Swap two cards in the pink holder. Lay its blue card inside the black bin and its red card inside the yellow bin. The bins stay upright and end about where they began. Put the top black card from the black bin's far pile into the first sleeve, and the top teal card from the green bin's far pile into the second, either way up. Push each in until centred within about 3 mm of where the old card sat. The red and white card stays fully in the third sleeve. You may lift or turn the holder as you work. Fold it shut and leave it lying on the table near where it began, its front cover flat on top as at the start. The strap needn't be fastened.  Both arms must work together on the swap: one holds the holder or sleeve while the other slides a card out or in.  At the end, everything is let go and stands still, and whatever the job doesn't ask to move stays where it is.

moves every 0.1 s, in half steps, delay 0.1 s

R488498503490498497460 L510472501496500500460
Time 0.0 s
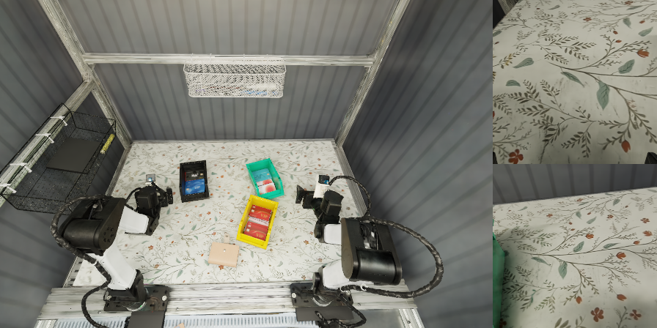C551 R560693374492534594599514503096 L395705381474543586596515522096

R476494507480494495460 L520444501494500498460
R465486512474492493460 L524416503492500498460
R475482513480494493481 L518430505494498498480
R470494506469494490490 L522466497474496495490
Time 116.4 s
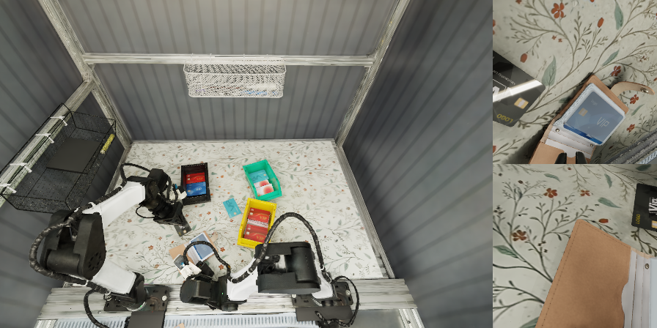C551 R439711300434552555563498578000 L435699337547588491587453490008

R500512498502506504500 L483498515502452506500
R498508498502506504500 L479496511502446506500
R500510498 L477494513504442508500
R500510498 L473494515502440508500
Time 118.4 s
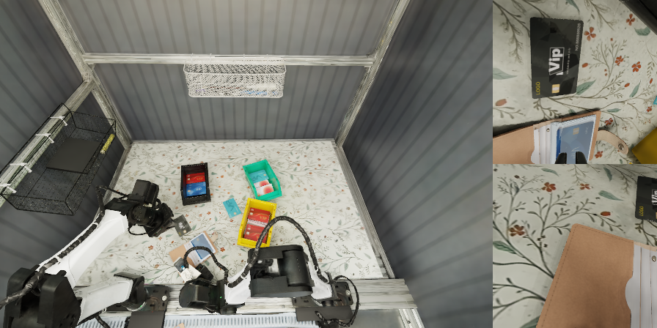C551 R438713300435550557565498576000 L427695335533592523571460558008

L502496502
L502496502
L502496502
hold
L502496502
L502496502
L502496502
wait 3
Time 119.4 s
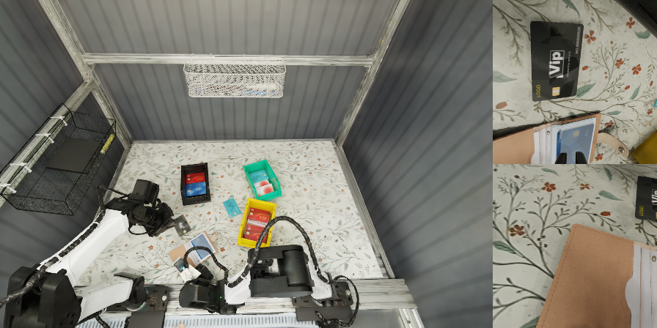C551 R438713300435550557565498576000 L427695336532592524571460558008

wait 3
R508476504
R515450511
R527442518494506508500
R531432526487512517500
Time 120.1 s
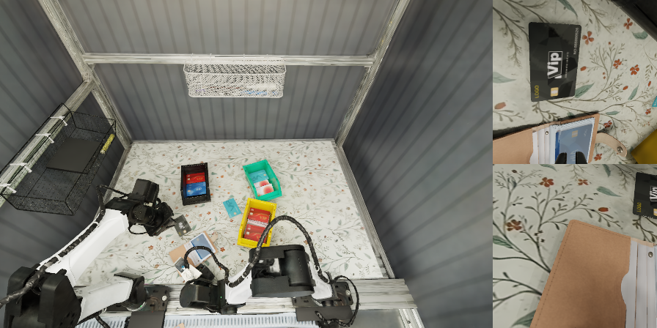C551 R440713300436551557565497576000 L427695336532592524571460558008

R532450530479520525500
R538470536472526528500
R538484534470528530500 L514508473504502494500
R534482530470528532500 L527516447509504490500
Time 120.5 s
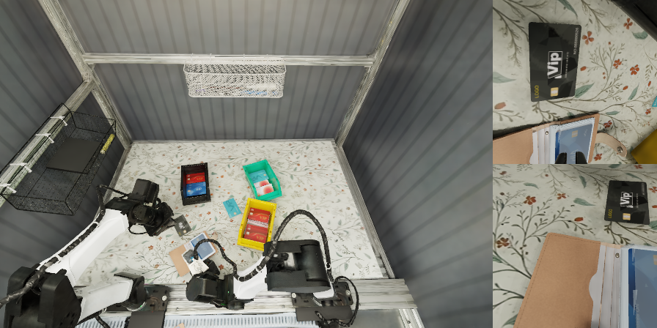C551 R446708303437551558571509570000 L427695336532591524571460558008

R521472525474524533500 L529520440509504488500
R519466527474526539500 L527520441505502488500
R522464529472528540500 L527520451505500488500
R530468534470532542500 L527524451505500488500
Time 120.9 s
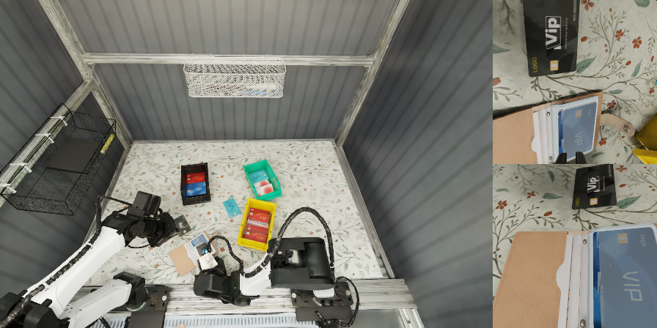C551 R451709306439552560577524559000 L432696327537589528571454553008

R532468536467534544500 L523524453505500490500
R530470536467534544500 L518520463503498490500
R528470532469532544500 L514520471502496492500
R517470525476524537500 L507518480502494496500
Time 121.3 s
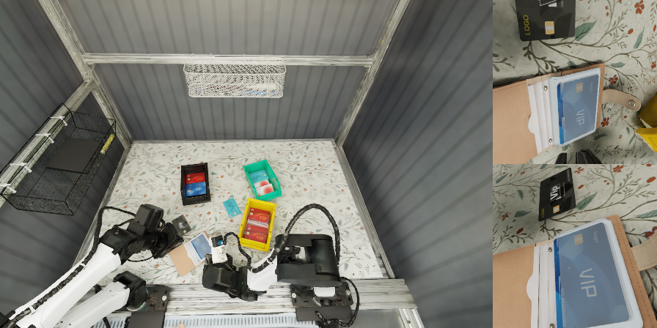C551 R458709311441552562581543541000 L437698320543585529570448549008

R513472521480522533500 L503516484502494498500
R511472519482518529500 L503514488
R513472519484518527500 L501518490500496498500
R513472521485516525500 L499520490
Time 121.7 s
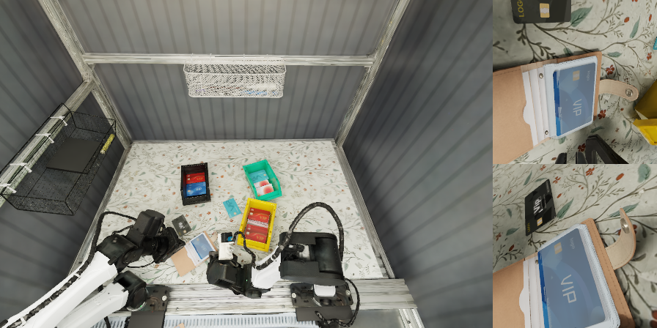C551 R461709314442552563579555528000 L439698317545584531568445548008

R505472516489512521500 L496518494
R501474512493508518500 L500514492
R500476508497504514500 L503516488504498498500
R498476508499502512500 L503516486
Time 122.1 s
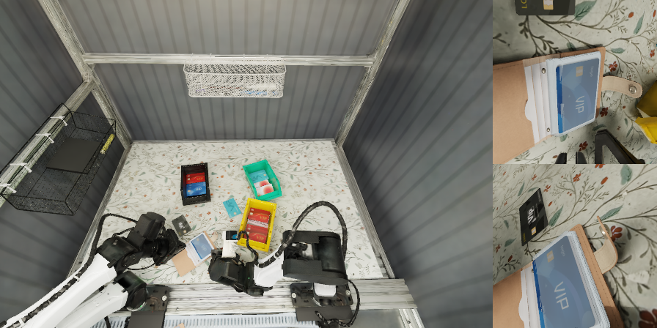C551 R462709315442552563577560521000 L439699316546583531568445548008

R498476508499502510500 L499516490
R498474508499502510500 L496514498
R498478508500502508500 L494516500
R498486504 L494514500
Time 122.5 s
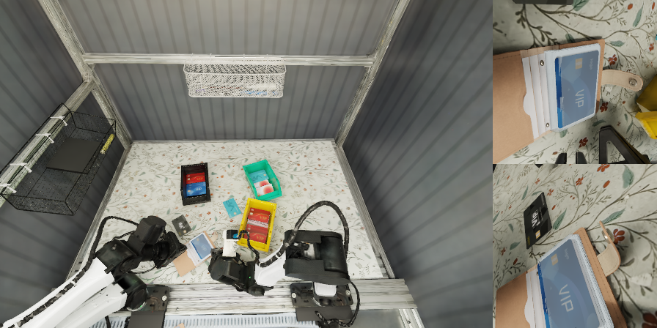C551 R462707315441550563575563520000 L440699314547582532567443548008

L496514500
L496514500
L496512500
L498506502
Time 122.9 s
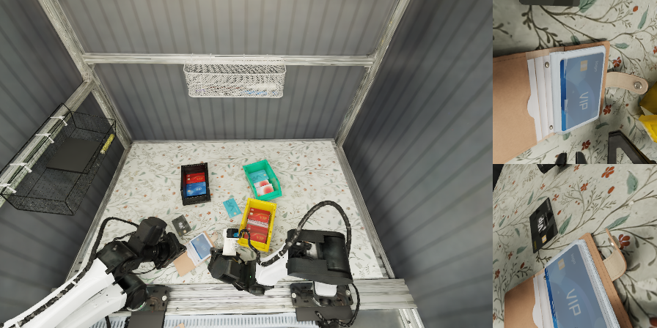C551 R462705316440549563574564520000 L440700314546583532567444549008

hold
hold
hold
hold
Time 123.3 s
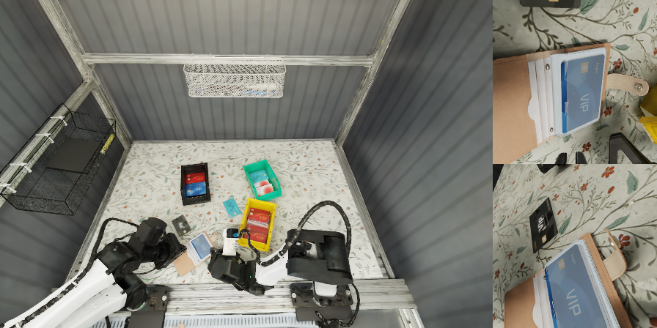C551 R462705316440549563574564520000 L440701314546582533567443548008

hold
R500518504 L502510500
R497536510 L504518502
R497542510 L506524504
R502544506 L510526507
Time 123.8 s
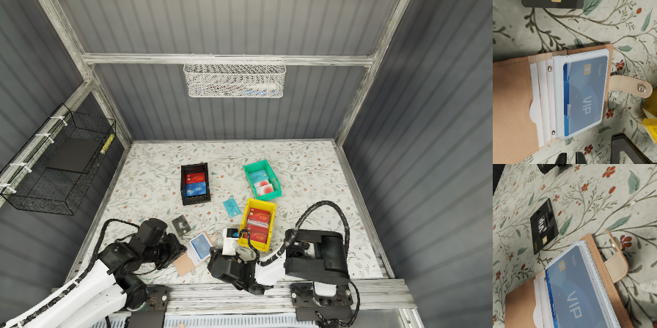C551 R462707317440549564574565519000 L440702314546583533567444548008

R500528502 L512524509
R496518500 L514522509
R498516502 L513522511502502498500
R502516502 L513522511
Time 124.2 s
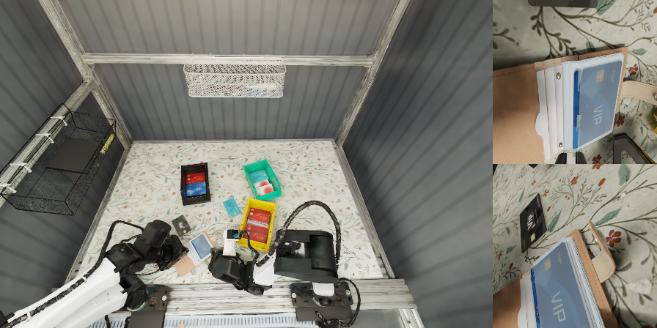C551 R461710317440549563574565519000 L440707315545583532568445549008

R504518502 L513522511
R506520502 L515518511
R506522502 L515514511
R506520502 L511506511
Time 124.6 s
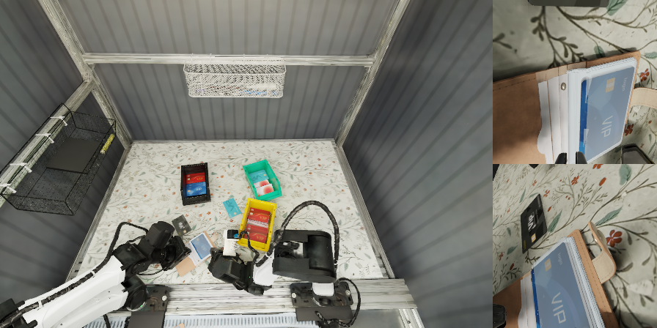C551 R461711317440549563573566519000 L442712315545584531568445548008

R506518502 L511506511
R506518500 L512506509
R506518500502500494500 L512512509
R504518500502500494500 L510510507
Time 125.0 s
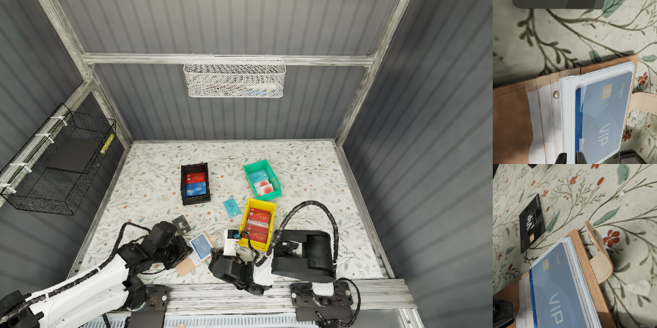C551 R461711317440549563573566519000 L443713317546583532568444548008

R504514500 L508504506
R504506500 L506500504
R504506500 L504500502
R504506500
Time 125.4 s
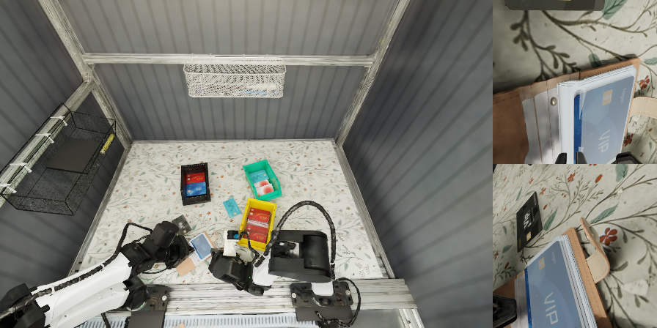C551 R461712317440548563573565519000 L444714317546583532568444548008

R506506500
R504506500
R504506500
R504506500
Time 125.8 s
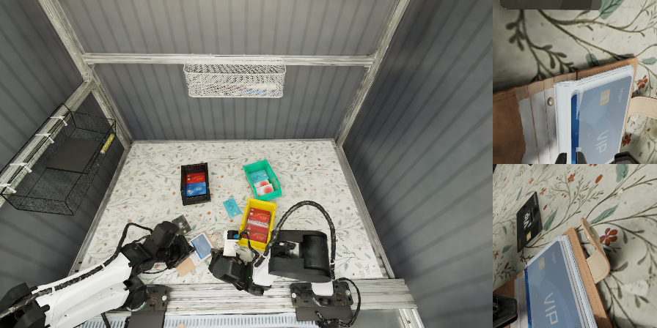C551 R461712317440548564573565520000 L444714318546582532567443547008

R504506500
R504506500
R504506500
R504506500
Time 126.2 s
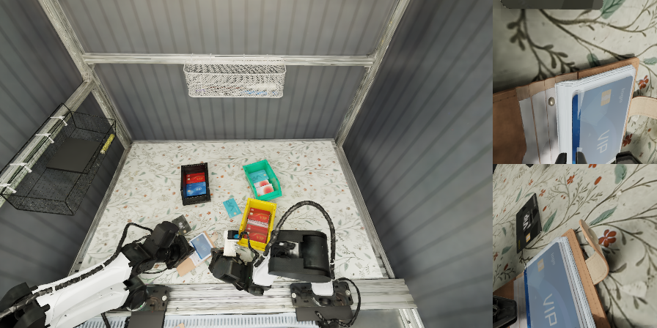C551 R462712318440548564573565519000 L444714317546583532567443548008

R504506500
R504506498
R502506498
R504506498
R504506500
R504506500
R504506500
R502504498
R502504498
R502504498
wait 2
R502504500 L502506500
R502506500 L504510502
R502506500 L504510502
R502506500 L506506506
R500506498 L507502510
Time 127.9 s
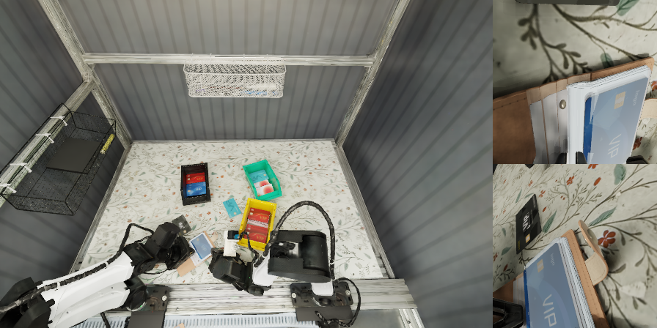C551 R462712318440548564573565519000 L444716317545584530569446548008

R500506498 L509502511
R500506498 L509504511
R500506498 L510500509
R500506498 L508500508
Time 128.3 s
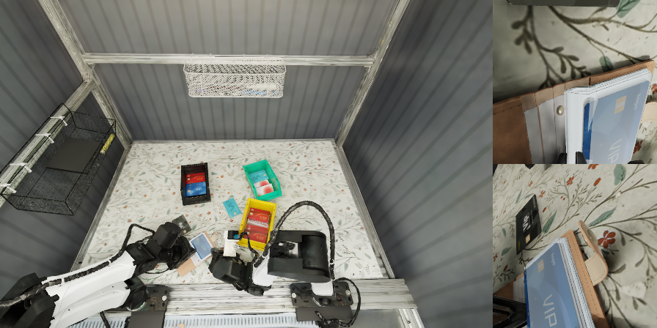C551 R462712318441548565573565519000 L444717317545584531568445548008

R500506498 L508500508
R500506496 L508500506
R500506498 L508500506
R500506496 L508500506
R500506498 L506500506
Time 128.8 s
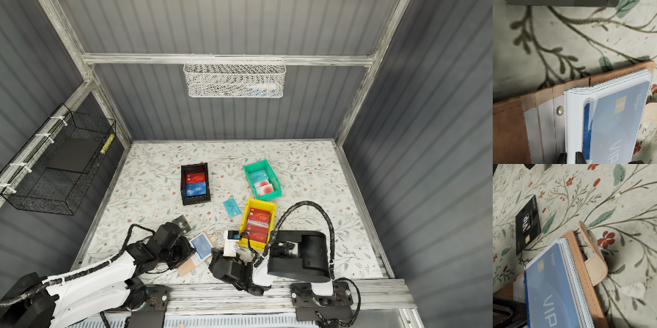C551 R462712318441548565573565519000 L445717317545584531568445548008

R500506496 L506500506
R500506496 L504494504
R500506496 L500488502
R500506498 L496482500
R500506498 L490480495
R500506496 L496486498
R500506496 L502492502
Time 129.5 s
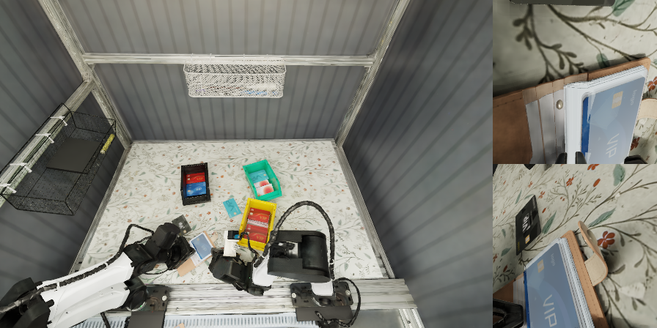C551 R462712318441548565573565519000 L444716317546583532568444548008

R500506496 L508498504
R500506498 L512500509
R500506498 L513492513
R500506498 L513488515504500494500
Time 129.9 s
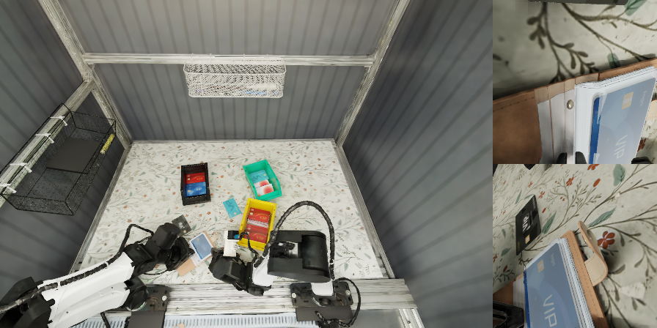C551 R462712318441548565573565519000 L444717316545584531569446549008

R500506496 L509486511504500494500
R500506496 L510486509504500494500
R500506496 L508488508
R500506498 L508492506
R500506498 L506492506
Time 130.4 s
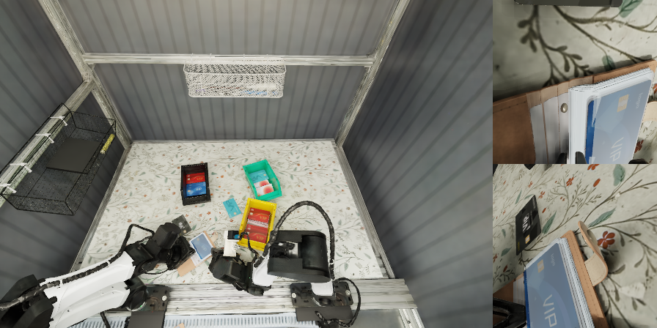C551 R462712318441548565573565519000 L444717317545584531568445549008

R500506496 L506492504
R500506496 L506492504
R500506496 L504494502
R500506498 L504494502
R500506498 L504494502
R500506496 L502496502
R500506496
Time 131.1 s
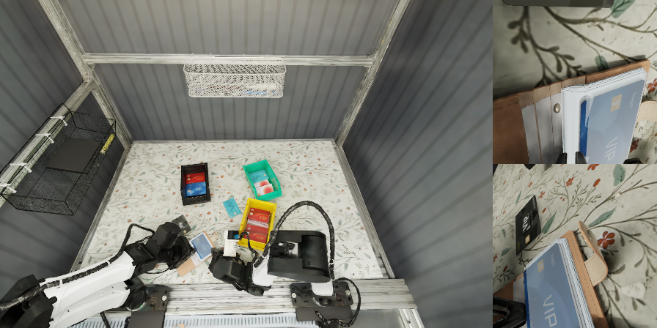C551 R462712318441548565573565519000 L445716318546583532568444548008

R500506496
R500506498
R500506498
R500506496 L502498500
R500506496 L502496502
R500506496 L504498502
R500506498 L502500502
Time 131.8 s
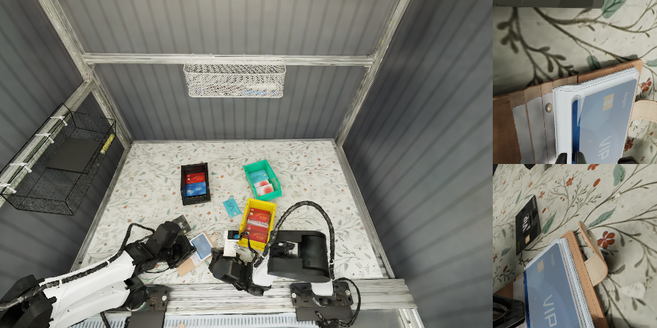C551 R462712318441548565573565519000 L445715318546583532567444548008

R500506498
R500506496
R500506496
R500506496
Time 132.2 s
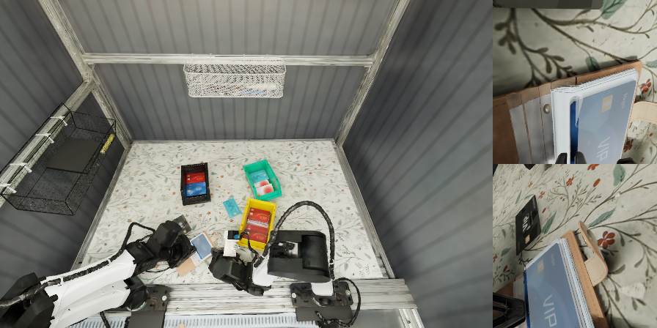C551 R462712318441548565573565519000 L445715318546583532567444548008

R500506498 L500502500
R500506498 L500504500
R500506496 L498506498
R500506496 L498508498
R500506496 L496510498
R500506498 L496514496
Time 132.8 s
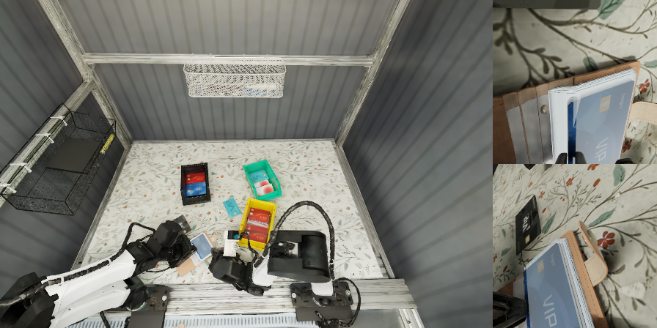C551 R462712318441548565573565519000 L446715319546583532567444548008

R500506498 L494516494
R500506496 L494518494
R500506496 L492518492
R500506496 L491520489
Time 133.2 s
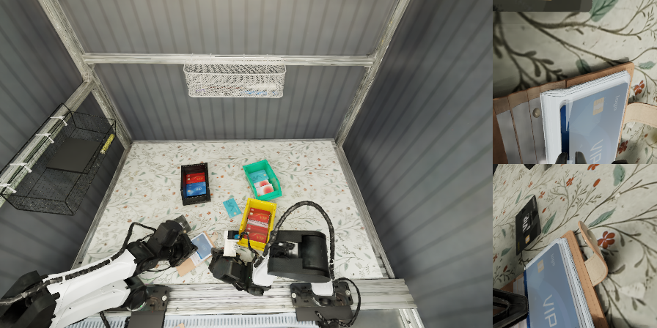C551 R462712318441548565573565519000 L446715319547582533567443547008

R500506498 L491518489
R500506498 L491518489
R500506496 L491518489
R500506496 L491518489
R500506496 L491518489
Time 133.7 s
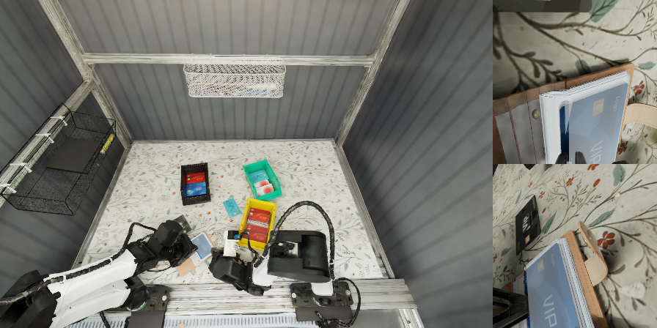C551 R462712318441548565573565519000 L446715319547582533567442547008

R500506498 L491518489
R500506498 L491518489
R500506496 L487508487
R500506496 L485500485
R500506496 L481492483496500504500
R500506498 L479486481496500506500
R500506496 L483490483494500506500
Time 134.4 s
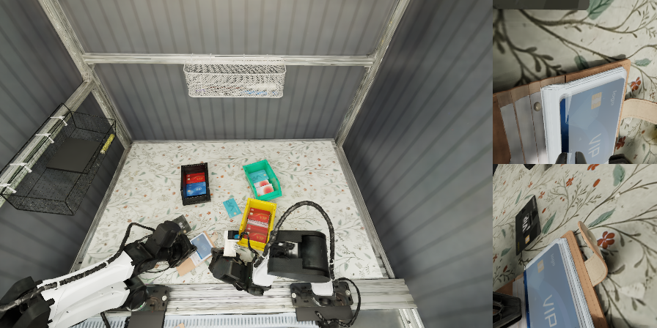C551 R462712318441548565573565519000 L446714318548581533566442547008

R500506496 L487492489496500506500
R500506496 L490496493496502504500
R500506496 L492498498
R500506496 L496500500
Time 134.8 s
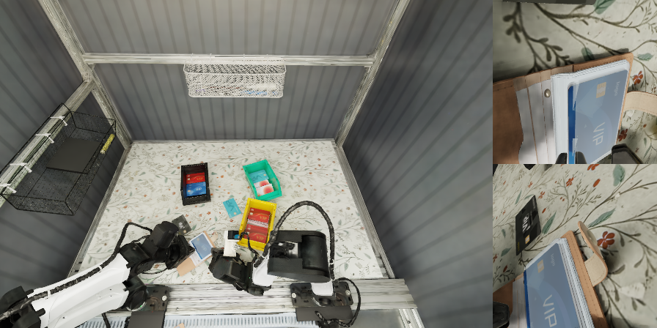C551 R462712318441548565573565519000 L444713317547582532567443548008

R500506496 L500502502
R500506498 L504504506
R500506496 L506506508
R500506496 L508508508
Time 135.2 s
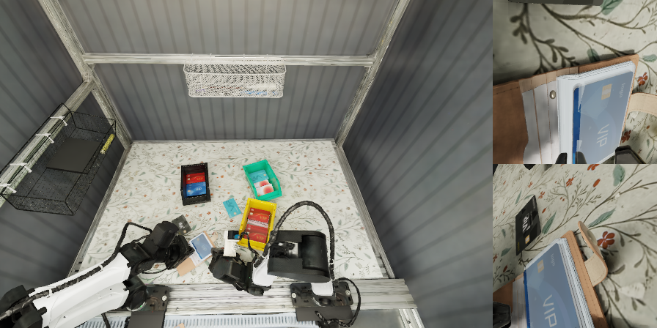C551 R462712318441548565573565519000 L444713317546583531567444549008

R500506496 L510506509
R500506498 L508504506
R500506496 L504504504
R500506496
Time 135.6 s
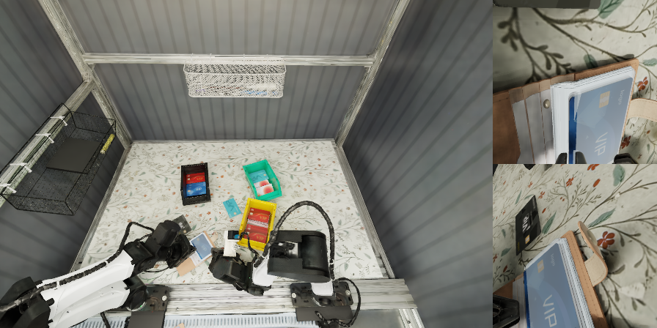C551 R462712318441548565573565519000 L445714318546583531567444549008

R500506496 L498504498
R500506498 L498504498
R500506496 L496504498
R500506496 L496504496
R500506496 L496504496
R500506496 L496504498
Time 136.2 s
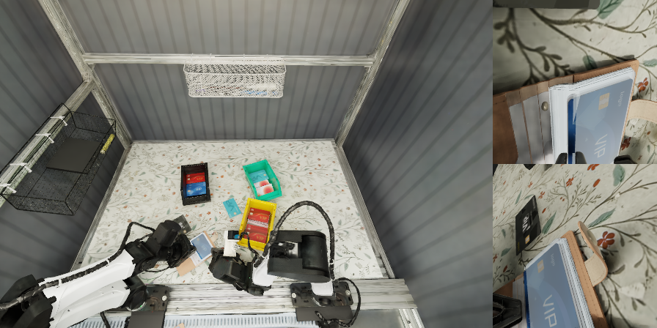C551 R462712318441548565573565519000 L445715318546583531567444548008

R500506496 L498504498
R500506496
R500506498
R500506498
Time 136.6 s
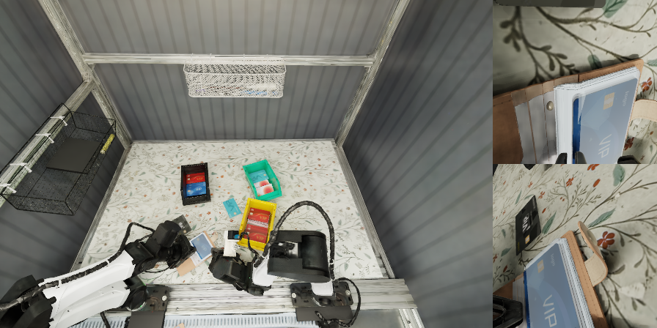C551 R462712318441548565573565519000 L445715318546583531568444548008

R500506496
R500506496 L500502502
R500506496 L502504502
R500506496 L502506502
R500506496 L504504502
R500506496 L502504502
R500506498 L502504502
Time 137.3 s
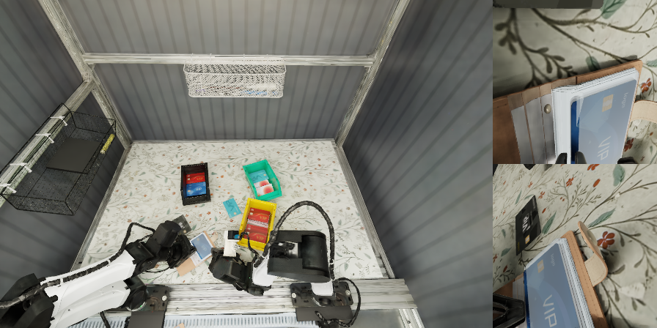C551 R462712318441548565573565519000 L445716318546583531568444548008

R500506498 L502506500
R500506496 L502506500
R500506496 L502504500
R500506496
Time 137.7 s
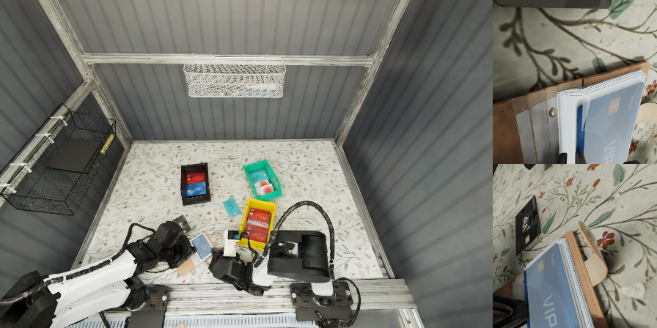C551 R462712318441548565573565519000 L445717318546583531568445548008

R500506498
R500506496
R500506496
R500506496
R500506496
R500506496
R500506496 L498490498
R500506496 L494480496
R500506496 L490476493
R500506496 L488476491
R500506498 L492484496
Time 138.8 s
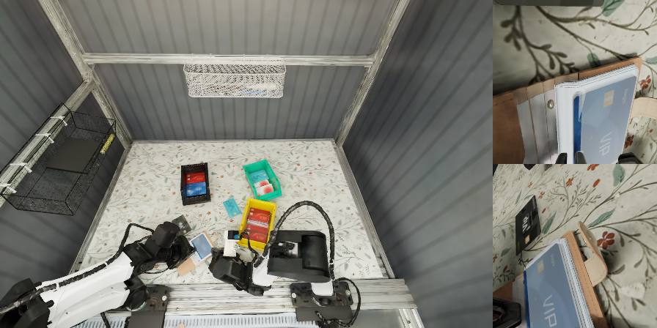C551 R462712318441548565573565519000 L445715317547582532568443547008

R500506496 L498490500
R500506496 L504494506
R500506496 L509496511
R500506496 L511498513
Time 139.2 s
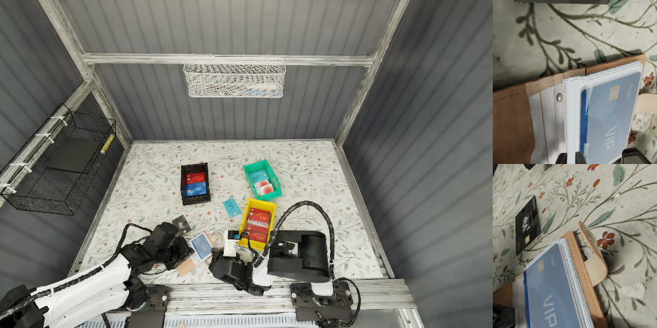C551 R462712318441548565573565519000 L444715316546583531568445548008

R500506496 L515498515
R500506496 L513492515
R500506496 L511490513504498496500
R500506496 L510490509
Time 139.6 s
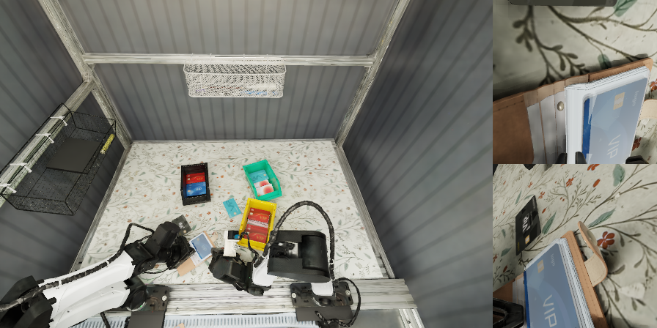C551 R462712318441548565573565519000 L444716317545584530569446548008

R500506496 L508490506
R500506496 L506492506
R500506496 L504492506
R500506496 L504492506
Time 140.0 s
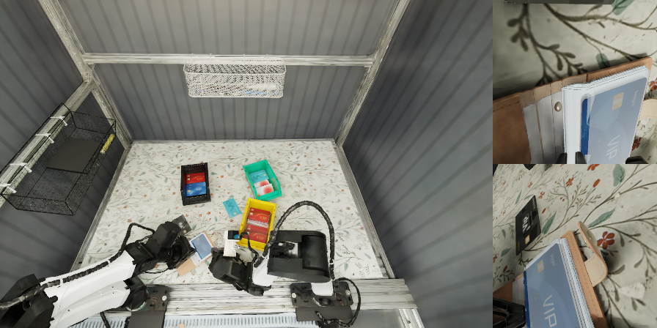C551 R462712318441548565573565519000 L445716317546584530569445548008

R500506496 L504492506
R500506498 L504492506
R500506496 L504492506
R500506496 L502494504
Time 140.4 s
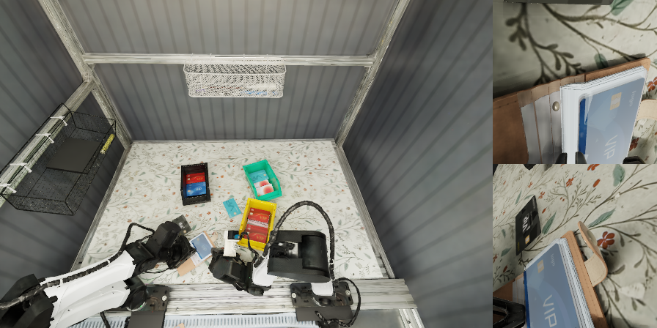C551 R462712318441548565573565519000 L445716317546583530568445548008

R500506496
R500506496
R500506496
R500506496 L500502502
R500506496 L500504502
R500506496 L502506502
R500506496 L502506502
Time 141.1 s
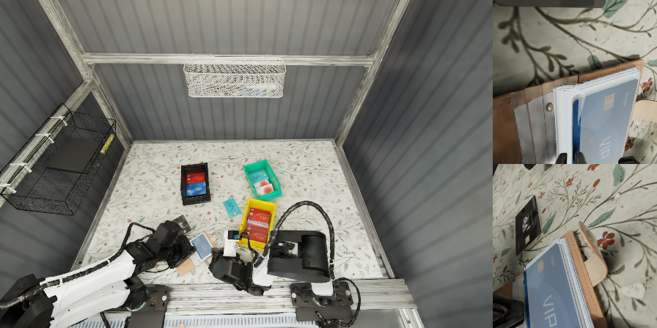C551 R462712318441548565573565519000 L445715318546583531568444548008

R500506496 L504506502
R500506496 L504506502
R500506496 L502508502
R500506496 L502508502
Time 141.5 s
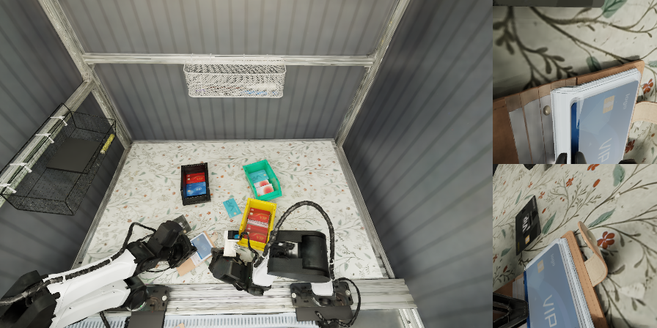C551 R462712318441548565573565519000 L446716318546583531568445548008

R500506496 L500508502
R500506496 L500508500
R500506496 L498506498
R500506496 L498506498
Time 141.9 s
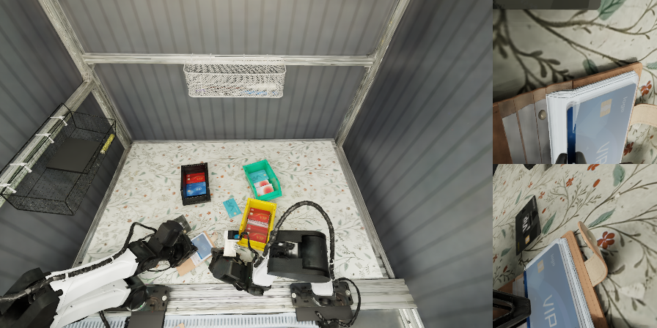C551 R462712318441548565573565519000 L446716319546583531568444548008

R500506496 L496506496
R500506496 L496506496
R500506496 L496506496
R500506496 L498506496
R500506496 L496506496
R500506498 L496508496
R500506496 L496508496
R500506496 L496506496
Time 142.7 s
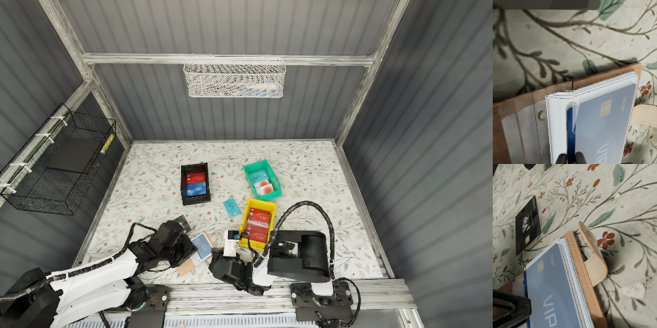C551 R462712318441548565573565519000 L446716319546583532568444548008

R500506496 L498504498
R500506496 L498504498
R500506496 L498504498
R500506496
R500506496
R500506496
R500506496 L494492496
R500506496 L488484491
R500506496 L485480489
R500506496 L487476489
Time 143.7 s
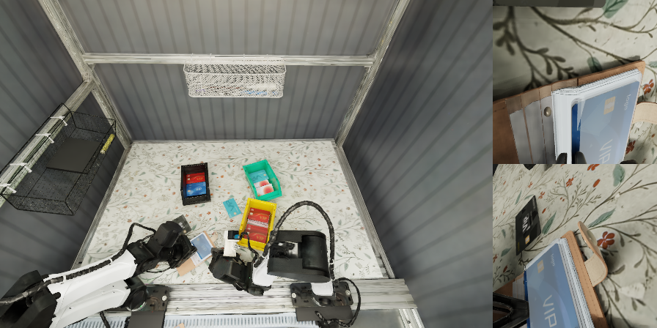C551 R462712318441548565573565519000 L445716318546583532567444548008

R500506496 L492484494
R500506496 L498488496
R500506496 L506490502
R500506496 L512492509
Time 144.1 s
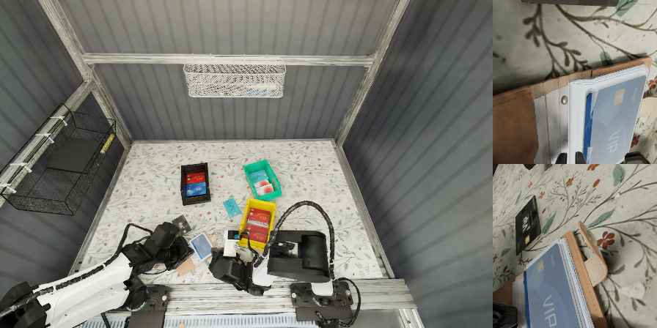C551 R462712318441548565573565519000 L443715316545584531568445549008

R500506496 L513494511
R500506496 L515492513504502496500
R500506496 L515488513506502496500
R500506496 L513486513506502494500
